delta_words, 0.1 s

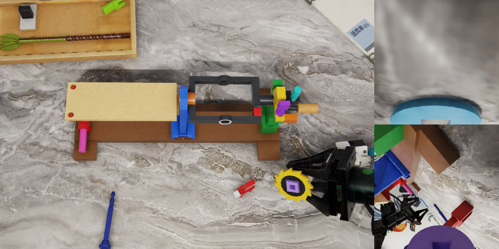R 198 765 209, -84 48 26, 21 72 -66, 40. L -396 815 191, 29 94 -20, 56 0 83, 86. Camera 834, 2 93 36, 100 -3 0

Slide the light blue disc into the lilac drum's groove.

R right 0 close 40 L down 2 away 1 tipaway 0 open 1
